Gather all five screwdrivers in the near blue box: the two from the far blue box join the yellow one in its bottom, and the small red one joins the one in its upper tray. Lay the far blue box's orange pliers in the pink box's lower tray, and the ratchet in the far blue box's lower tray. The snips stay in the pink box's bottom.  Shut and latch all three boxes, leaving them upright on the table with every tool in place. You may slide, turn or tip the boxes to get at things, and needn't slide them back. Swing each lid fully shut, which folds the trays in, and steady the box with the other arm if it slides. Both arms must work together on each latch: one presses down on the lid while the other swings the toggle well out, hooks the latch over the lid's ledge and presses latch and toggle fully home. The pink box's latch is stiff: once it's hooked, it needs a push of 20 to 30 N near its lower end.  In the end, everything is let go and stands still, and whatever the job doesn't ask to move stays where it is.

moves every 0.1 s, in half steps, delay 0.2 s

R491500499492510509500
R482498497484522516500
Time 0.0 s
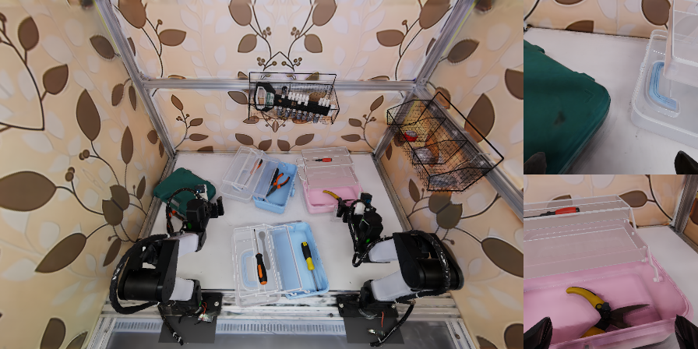C551 R596697370507523597599505492093 L445698374502541591600490502093

R478494499480532523500
R485494501477540527500
R496508495471546527500
R500520487465550526500
R499520484465550526500
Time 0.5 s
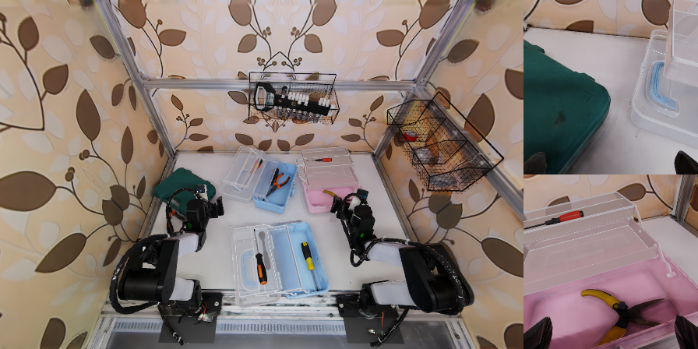C551 R590694371513530594597515482093 L445698374502541591600490502093

R499516484466550526500
R499514479466550526485
R499516477466550524485
R496522474464548525482
R495522472463548523489
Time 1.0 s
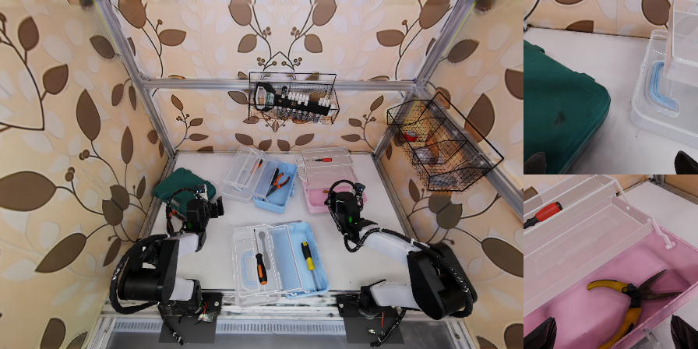C551 R585693372526550583586527456083 L445698374502541591600490502093

R494520470465548522484
R492516469467546521489
R493514466466546520484
R491512467465544520489
R487510468465544522490
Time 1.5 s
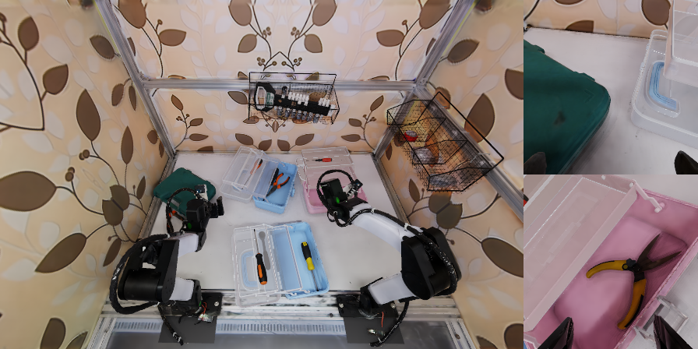C551 R580694372533569565566532432057 L445698374502541591600490502093

R484510465465542522495
R481510462463540523500
R480512460461540523500
R487510462469528514500
R491510461471526514500
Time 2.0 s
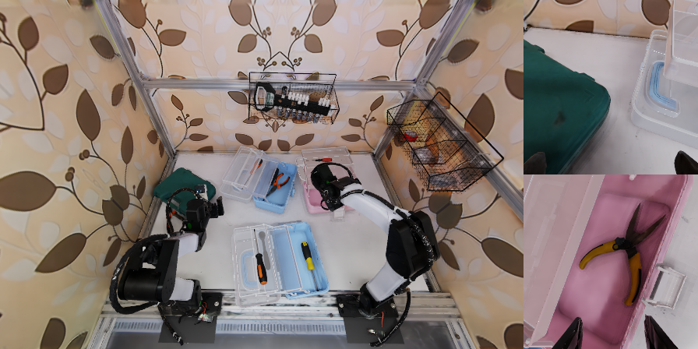C551 R575693372534583544542529414045 L445698374502541591600490502093

R494508462472526511500
R490506470473526513500
R489504474473526513500
R490504470473526513500
R490504470472526511500
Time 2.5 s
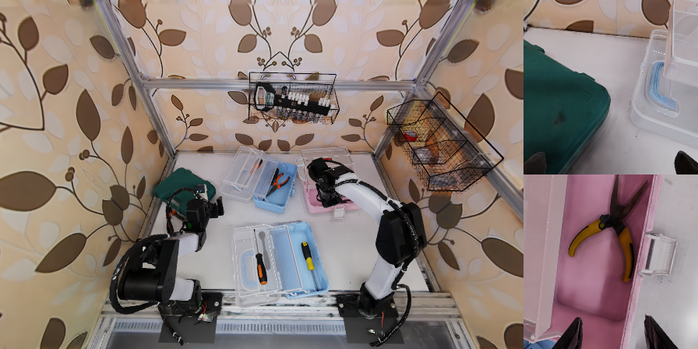C551 R570694371528591530525523406045 L445698374502541591600490502093

R499504471475520508500
R505506471480512502500
R511506471482508497500
R511504475486504496500
R510502480488504496500
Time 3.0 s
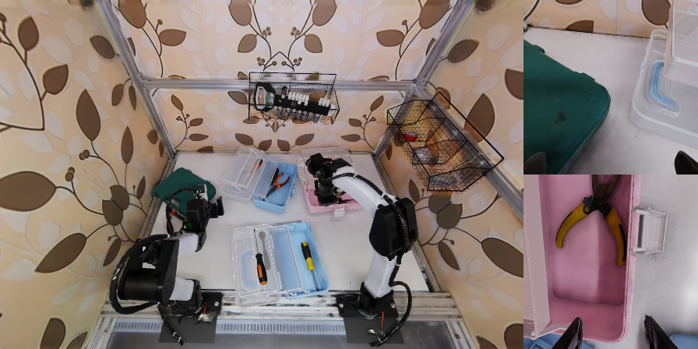C551 R567694370522595520512517402045 L445698374502541591600490502093

R511502484490502495500
R510502486492502494500
R509502489494502496500
R506500494
R504498499
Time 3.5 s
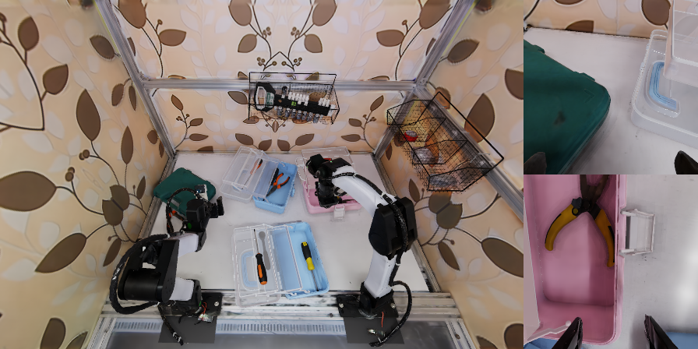C551 R568694367524596515511513401045 L445698374502541591600490502093

hold
hold
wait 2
R510530505
R517552507
R519564506499502498500
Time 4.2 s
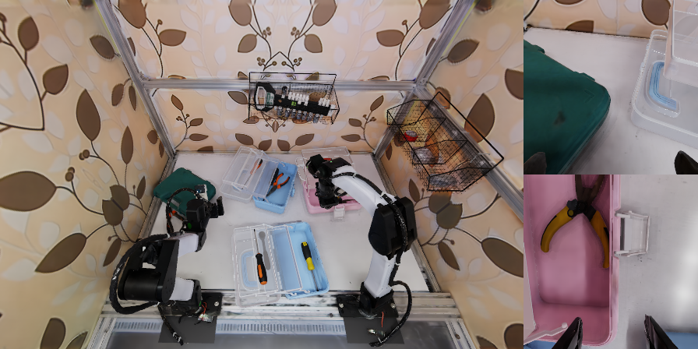C551 R568694367524596514511512401045 L445698374502541591600490502093

R516562510
R509552516
R507544515504496501500
R506540511504496499500
R503530509504496499500
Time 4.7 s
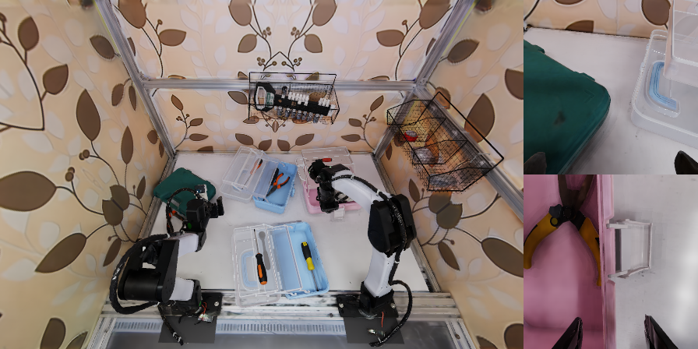C551 R572704367525596512507510401045 L445698374502541591600490502093

R504528507
R506526504
R508526504
R507528502
R507528502
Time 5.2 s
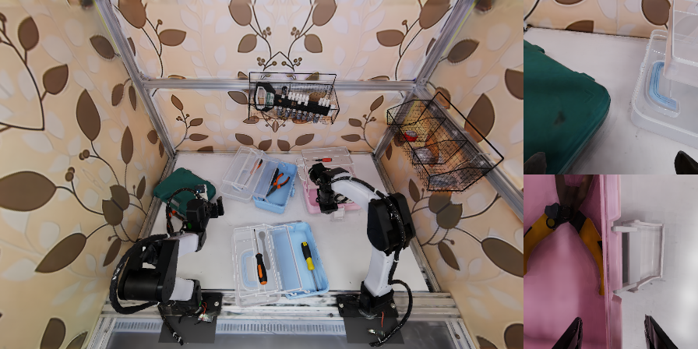C551 R573708368525596513507512401045 L445698374502541591600490502093

R504524501
R504518501499494498460
R503512501499494498460
R504510499499494498478
R504510499500498500494
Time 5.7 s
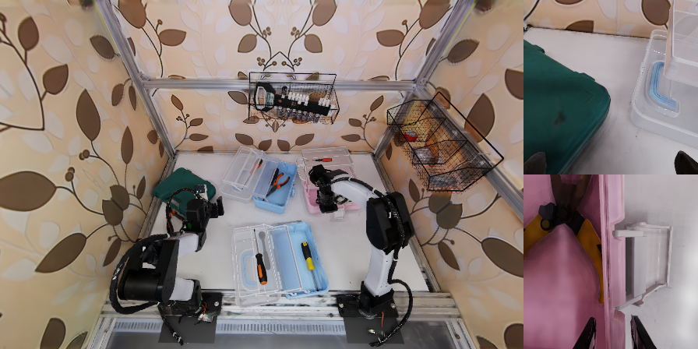C551 R573711369525596513508512401015 L445698374502541591600490502093

R504510499500498500494
R503510497500498500494
R503510497
R503510497
R503510497
R503510497
R503510497
R503510497
R503510497
R503510497
R503510497
R503510497
R503510497
R503510497
R509502495504498499494
R513496494508498499494
R529496486506498500494
R546496479
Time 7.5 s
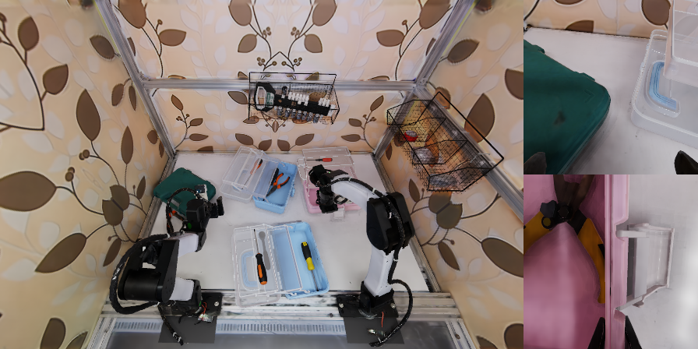C551 R573711369525596514509513401007 L445698374502541591600490502093

R566496472
R577496466502504499494
R584496462
R585496459
R584496460
